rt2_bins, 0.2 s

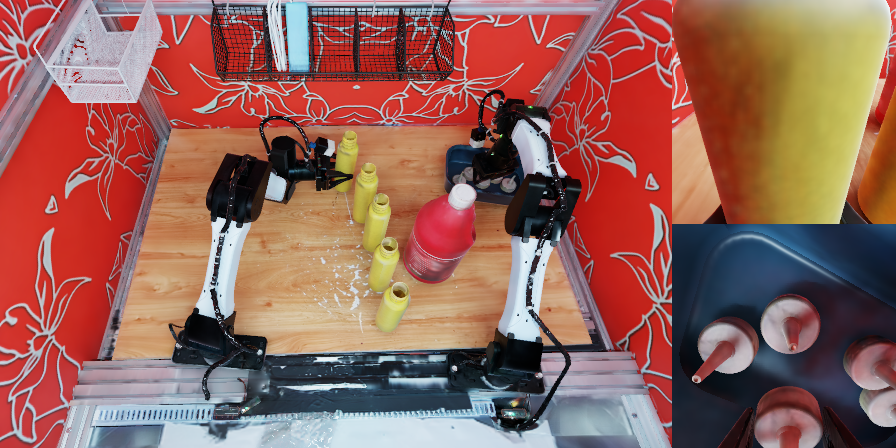R 509 -330 53, 9 4 -99, 36 -93 0, 42. L 489 52 77, 15 -99 -3, -99 -15 -2, 49. Camera -165 44 871, 51 3 -86, 8 -100 1

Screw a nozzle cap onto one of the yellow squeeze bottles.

0 126 142 141 127 123 149 153 130 117 128 136 113 127 132
